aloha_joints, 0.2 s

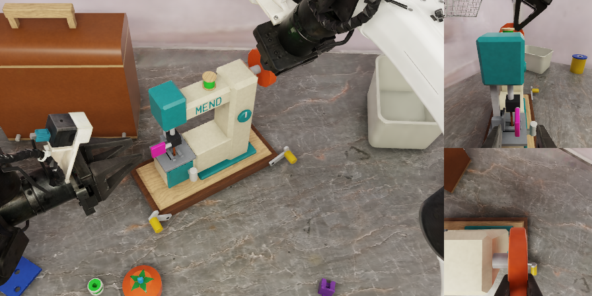R joints 23 119 127 -69 -4 -8, 460 -100 238, 42 25 -87, 51 -86 0, 14. L joints -11 96 23 73 48 1, 334 111 171, 52 -86 0, -86 -52 -1, 28. Camera -29 0 681, 59 -4 -81, -2 -100 4
[-0.189, 1.673, 0.406, 1.275, 0.838, 0.015, 0.30, 0.393, 2.083, 2.218, -1.199, -0.069, -0.142, 0.15]

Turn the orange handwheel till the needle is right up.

[-0.189, 1.673, 0.406, 1.275, 0.838, 0.015, 0.31, 0.390, 2.045, 2.139, -1.095, -0.079, -0.141, 0.00]
